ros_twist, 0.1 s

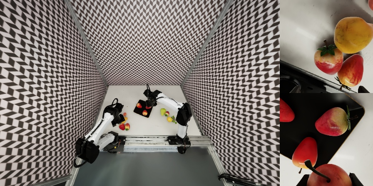R 304 -43 140, 15 5 -99, 16 -99 -2, 43. L 134 264 116, 0 0 -100, 51 -86 0, 68. Camera -118 59 882, 63 1 -78, 0 -100 -1

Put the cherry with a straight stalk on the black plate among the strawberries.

right_twist: {linear: {x: 0.005, y: 0.076, z: 0.000}, angular: {x: 0.00, y: 0.00, z: 0.00}}
right_gripper: {position: 0.039}
left_twist: {linear: {x: 0.000, y: 0.000, z: 0.000}, angular: {x: 0.00, y: 0.00, z: 0.00}}
left_gripper: {position: 0.069}
